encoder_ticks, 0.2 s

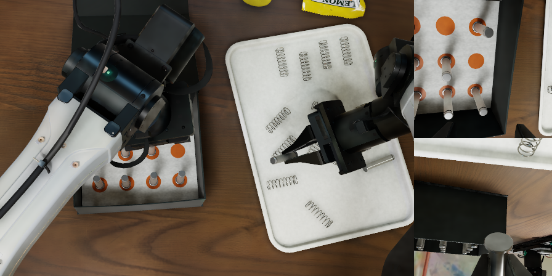R joints -10 118 90 -84 -38 51, 324 -205 115, -17 65 -74, -94 -33 -6, 10. L joints -35 114 108 -71 9 -43, 347 -16 175, 11 -25 -96, 11 -96 26, 35. Camera 158 1 872, 24 -10 -96, 0 -99 11
1932,3387,3073,1091,1613,2632,10,1651,3347,3282,1239,2148,1564,35

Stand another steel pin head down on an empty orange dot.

2020,3434,3094,1081,1383,2748,0,1663,3277,3213,1311,2291,1508,40
